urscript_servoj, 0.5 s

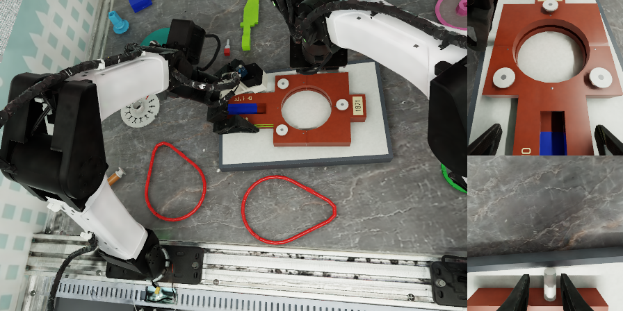R joints 38 133 113 -56 9 37, 415 -13 58, 28 1 -96, 0 -100 -1, 32. L joints -13 108 62 -31 46 75, 323 115 55, 0 -72 -69, -100 1 -1, 93. Camera -1 3 712, 31 21 -93, 7 -98 -20
servoj([0.6652, 2.3264, 1.9685, -0.9781, 0.1513, 0.6422]) # right
rq_move(166) # right
servoj([-0.2184, 1.8848, 1.0749, -0.5494, 0.7992, 1.3045]) # left
rq_move(0) # left

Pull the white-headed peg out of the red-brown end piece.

servoj([0.6582, 2.3267, 1.9531, -0.9765, 0.1488, 0.6307]) # right
rq_move(165) # right
servoj([-0.2190, 1.8853, 1.0463, -0.5244, 0.7803, 1.2842]) # left
